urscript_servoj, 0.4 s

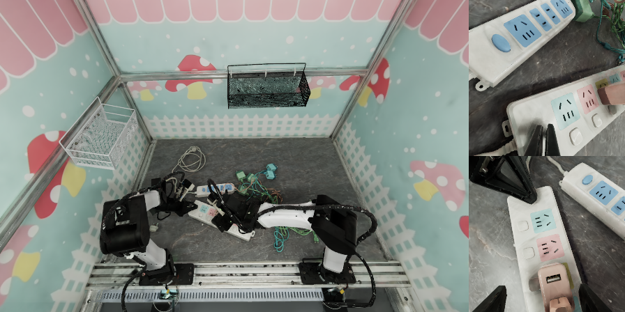R joints 65 105 63 -9 4 12, 208 110 79, 34 54 -77, 80 -60 -7, 69. L joints 11 91 38 -28 48 41, 266 232 44, 23 -70 -67, -60 -65 47, 0. Camera -125 43 879, 64 0 -77, -1 -100 -1
servoj([1.1341, 1.8277, 1.0971, -0.1500, 0.0687, 0.2085]) # right
rq_move(65) # right
servoj([0.1869, 1.5967, 0.6591, -0.4965, 0.8383, 0.7181]) # left
rq_move(255) # left

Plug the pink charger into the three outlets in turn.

servoj([1.2096, 1.7131, 1.1099, -0.3111, 0.2434, 0.6317]) # right
rq_move(63) # right
servoj([0.1837, 1.6013, 0.6448, -0.5051, 0.7876, 0.7092]) # left
